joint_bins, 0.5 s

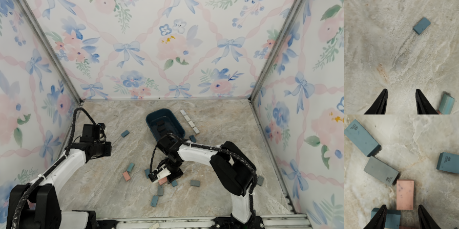R joints 46 111 70 -44 -19 -74, 209 -6 27, -18 29 -94, 86 52 -1, 45. L joints -2 79 48 -29 -2 -2, 332 293 102, 50 0 -87, -1 -100 -1, 37. Camera -113 -22 907, 63 -2 -78, -2 -100 0

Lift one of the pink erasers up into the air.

130 132 125 136 128 130 130 128 128 128 128 128 128 104
